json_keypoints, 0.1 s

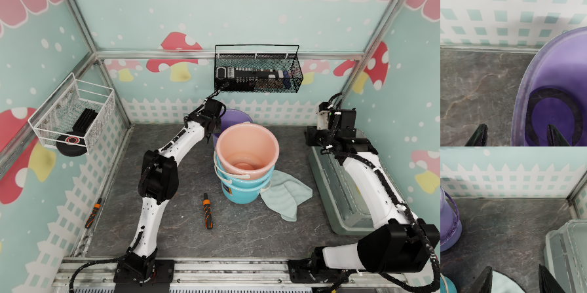R 415 -304 291, 81 -1 -58, 0 -100 1, 42. L 566 89 171, 71 -2 -70, 1 -100 4, 50. Camera -128 59 848, 64 -2 -77, 0 -100 2
{"right": {"points": [317.5, -303.3, 361.0, 415.1, -273.0, 291.0, 414.9, -335.2, 291.4]}, "left": {"points": [480.3, 91.6, 255.2, 566.0, 53.7, 172.3, 565.5, 123.9, 169.5]}}

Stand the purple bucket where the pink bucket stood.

{"right": {"points": [317.5, -303.0, 360.7, 415.2, -272.8, 290.7, 415.0, -334.8, 291.1]}, "left": {"points": [481.1, 92.1, 258.1, 567.0, 53.1, 176.0, 567.0, 123.6, 172.8]}}
